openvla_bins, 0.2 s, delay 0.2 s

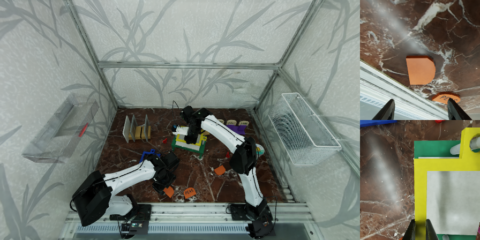R 50 125 854, -20 60 77, 28 -72 63, 12. L -65 356 772, 18 74 65, 63 -59 50, 64. Camera 886, 1 -64 -77

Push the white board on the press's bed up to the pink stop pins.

128 134 135 128 127 128 0 128 128 128 128 128 128 172
